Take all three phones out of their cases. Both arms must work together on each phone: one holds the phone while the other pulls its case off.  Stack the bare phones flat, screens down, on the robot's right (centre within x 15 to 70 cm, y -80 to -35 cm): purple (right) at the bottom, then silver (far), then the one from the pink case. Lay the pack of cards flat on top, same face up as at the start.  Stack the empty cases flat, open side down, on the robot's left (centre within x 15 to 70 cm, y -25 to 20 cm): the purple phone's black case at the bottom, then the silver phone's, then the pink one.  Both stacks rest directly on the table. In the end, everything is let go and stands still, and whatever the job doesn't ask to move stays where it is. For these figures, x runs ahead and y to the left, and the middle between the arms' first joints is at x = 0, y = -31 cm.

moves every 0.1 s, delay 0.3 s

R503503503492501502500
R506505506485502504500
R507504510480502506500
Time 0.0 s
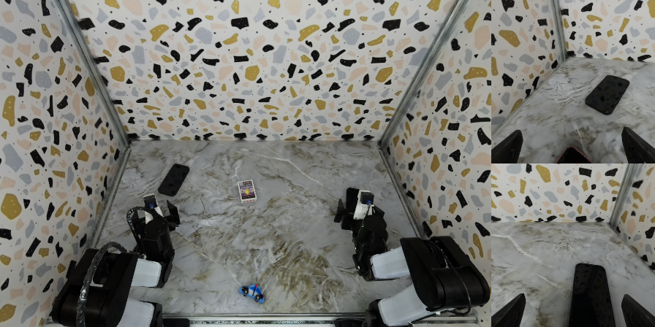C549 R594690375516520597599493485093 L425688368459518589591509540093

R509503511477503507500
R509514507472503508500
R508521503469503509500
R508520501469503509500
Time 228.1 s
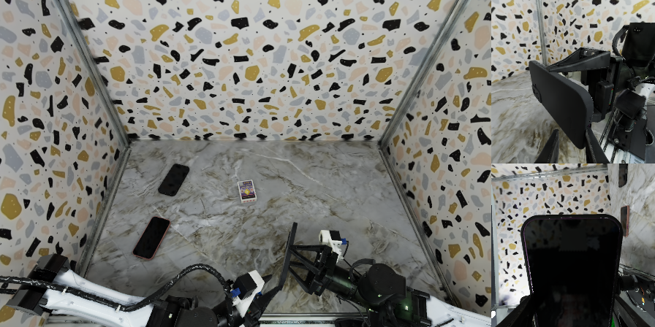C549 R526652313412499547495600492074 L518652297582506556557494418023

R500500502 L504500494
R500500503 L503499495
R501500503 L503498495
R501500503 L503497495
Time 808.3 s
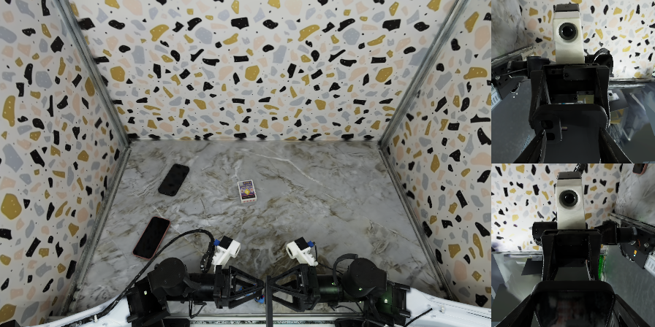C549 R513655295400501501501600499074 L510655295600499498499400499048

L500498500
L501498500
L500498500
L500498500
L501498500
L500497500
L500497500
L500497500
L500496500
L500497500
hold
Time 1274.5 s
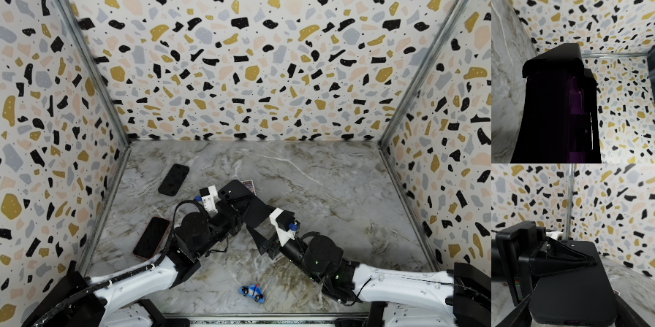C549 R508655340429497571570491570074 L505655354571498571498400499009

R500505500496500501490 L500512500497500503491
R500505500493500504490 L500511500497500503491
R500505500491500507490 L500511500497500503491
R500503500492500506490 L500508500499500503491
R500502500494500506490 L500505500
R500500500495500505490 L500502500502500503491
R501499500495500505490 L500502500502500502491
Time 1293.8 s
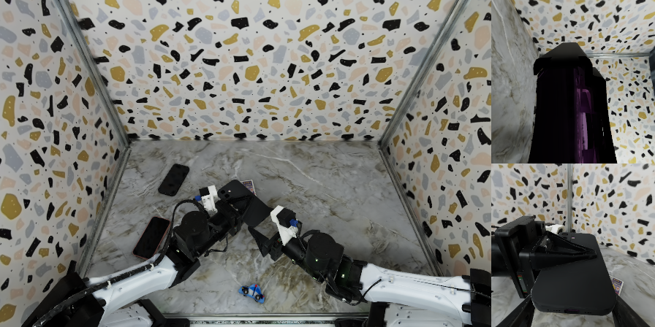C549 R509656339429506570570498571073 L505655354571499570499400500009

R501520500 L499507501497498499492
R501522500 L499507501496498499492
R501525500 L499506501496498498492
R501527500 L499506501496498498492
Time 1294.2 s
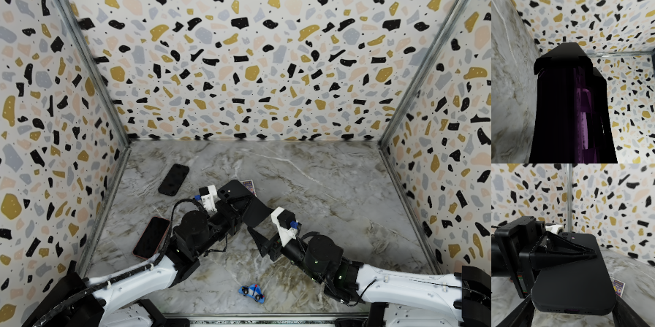C549 R509657339429503570570499571073 L505656355571500570502400498009

R501525499 L500504501496498497492
R502524499 L500503500496498496492
R502523499 L500502500496498496492
R502523499 L500502500496498496492
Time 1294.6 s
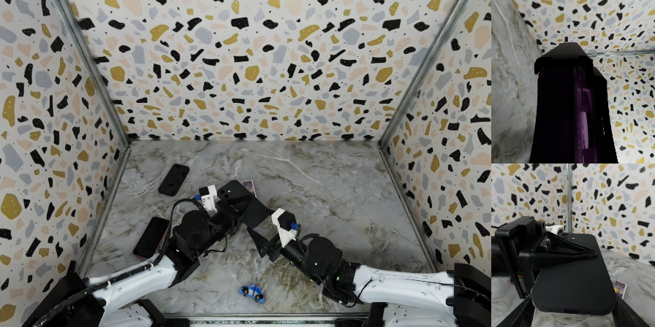C549 R509658339429500570570500571073 L504657355571502570504400498009

R502523499 L500502500496498496492
R502523499 L500502500496498495492
R502520499 L500501500496498495492
R502518499500500496490 L500498500497498494492
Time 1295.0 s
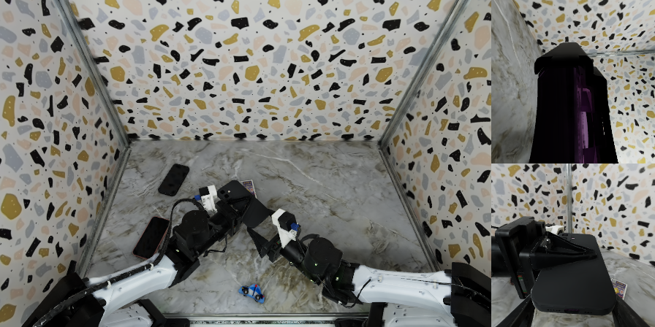C549 R509658339429500570570501571073 L504657355571502570505400498009

R502515499500500495490 L500497501497498494492
R502514500500501495490 L499495501498498494492
R501512500500501494490 L499493502499499494492
R501512501500501494490 L498492502500499495492
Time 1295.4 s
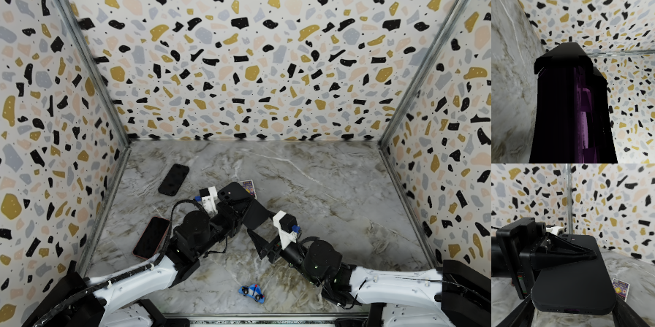C549 R509660339429498570570503571073 L505659355571505571506400500009

R501511501500501494490 L499491502501499496492
R500511501500501494490 L499491502502499497492
R500511501500501494490 L499491502502499497492
R500512500499500494490 L499492502502499498492
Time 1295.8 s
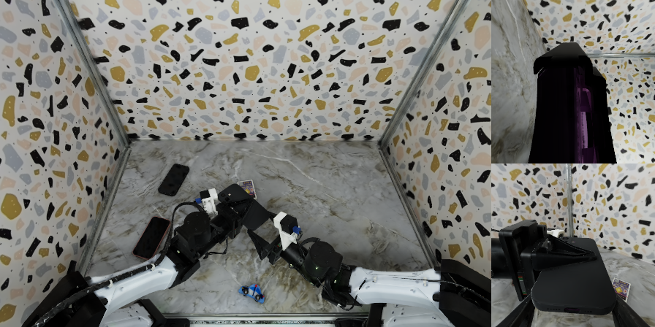C549 R509660339429497570570503571073 L505660354571505571504400504009

R500512500499500495490 L499492502502499498492
R500512500499500495490 L499493502502499498492
R500512500499500495490 L499493502502499498492
R500512500498500495490 L499493501
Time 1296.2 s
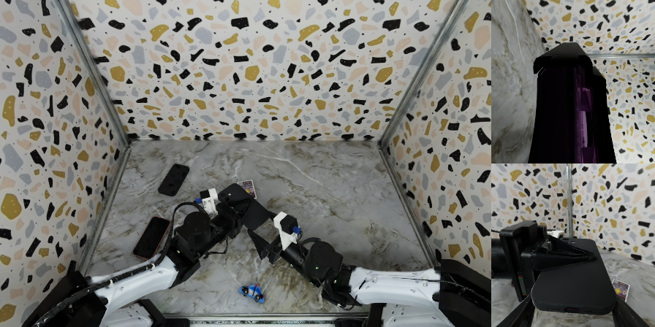C549 R509660339429496570570502571073 L505660354571505571503400504009

R500512500498500495490 L499493501
R500511500498500495490 L499493501
R500506500495500498490 L499493501
R500501500492500501490 L499493501
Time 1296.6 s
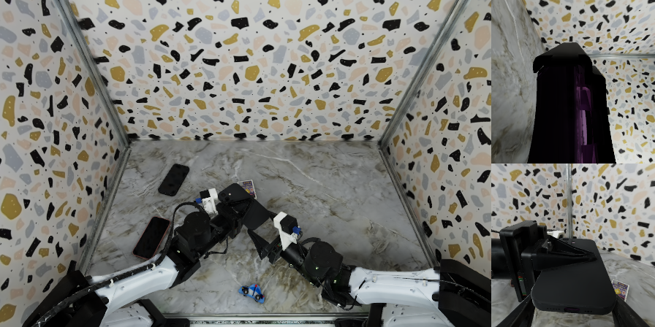C549 R509660339429496570570502571073 L505660355571504571503400504009

R500496500490500504490 L499493501
R500492500487500507490 L498493501
R500492500488500507490 L498493501503499500492
R500493500490500508490 L499493501504499500492
R500492500491500508490 L498492501505499501492
R500492500492500509490 L498492501505499501492
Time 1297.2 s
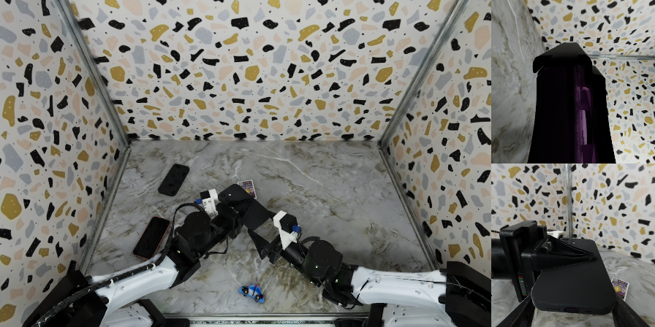C549 R509660339429499570570503571073 L505660354571505571501400506009

R500492500492500509490 L499492501505499500492
R500492500492500509490 L499492501504499500492
R500492500492500509490 L499492501504499499492
R500491500493500509490 L499493501503499499492
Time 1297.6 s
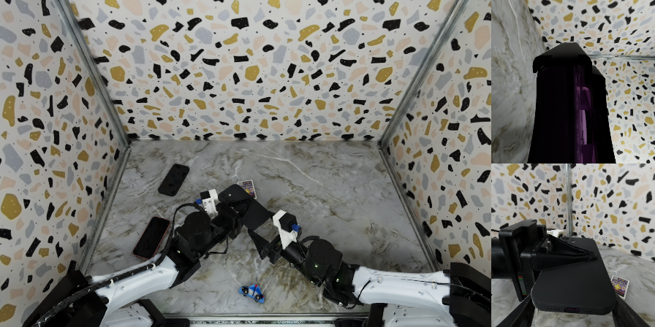C549 R509660339429501570570503571073 L505660354571505571502400506009

R500491501494500510490 L499493501
R500491500494500510490 L499493500
R500491500495500510490 L499493500
R499491500496500509490 L499493500
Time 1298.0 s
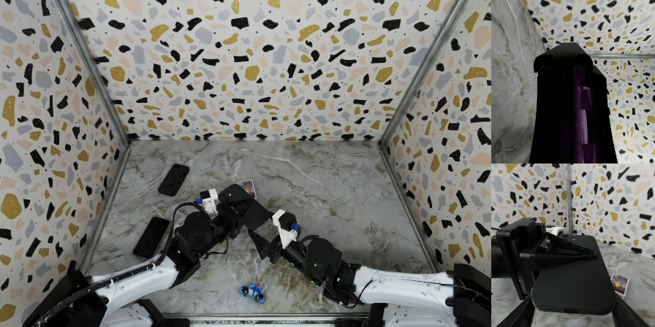C549 R509660339429503570570504571073 L505660354571505571503400504009

R500491500496500509490 L499492500502500497492
R500491500497500508490 L499492500502500497492
R500491500497500507490 L500492500502500497491
R500491500498500507490 L499493500502500497491
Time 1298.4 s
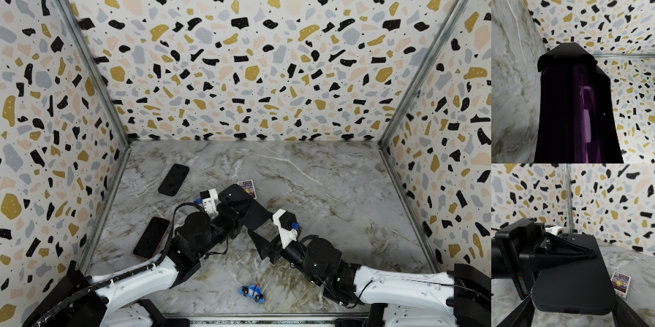C549 R509660339429504570570506571073 L505660354570505571504400504009

R500492500499500506490 L499493500
R500492500499500506490 L500493500
R500492500499500505490 L500493500
R500492500503500501490 L499493500
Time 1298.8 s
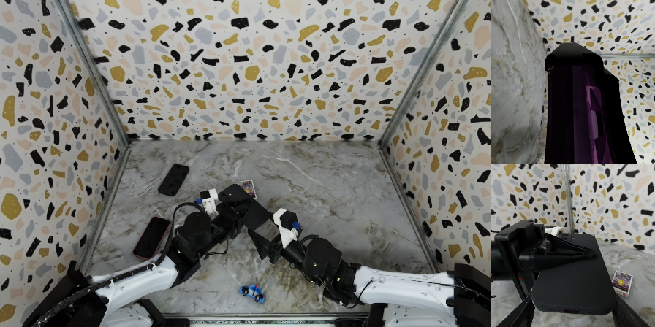C549 R509660339429504570570509571073 L505660354570505571504400504009

R500492500507500498490 L499493501
R499492500511500494490 L500493500
R500493500514500490490 L500493500
R500493500518500487490 L500493500
